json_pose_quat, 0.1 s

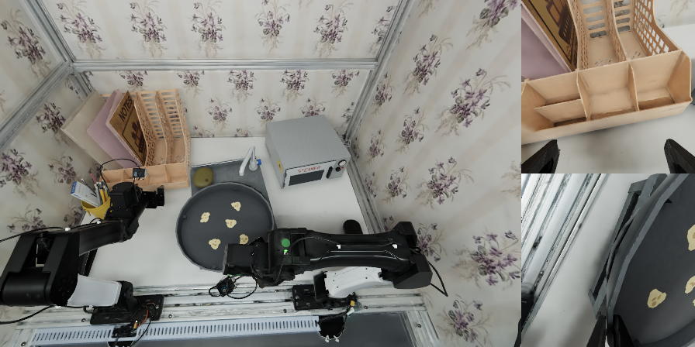R 66 -81 188, 35 21 -91, 78 48 40, 5. L 385 291 106, 89 1 -45, -4 -99 -10, 88. Camera -151 -71 844, 62 -6 -78, -7 -100 2
{"right": {"position": [0.066, -0.081, 0.188], "rotation": [0.104, 0.476, 0.855, 0.178], "gripper": 0.005}, "left": {"position": [0.385, 0.291, 0.106], "rotation": [0.033, -0.850, 0.045, -0.524], "gripper": 0.088}}

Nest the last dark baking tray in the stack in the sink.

{"right": {"position": [0.067, -0.078, 0.188], "rotation": [0.102, 0.476, 0.855, 0.179], "gripper": 0.000}, "left": {"position": [0.385, 0.292, 0.107]}}
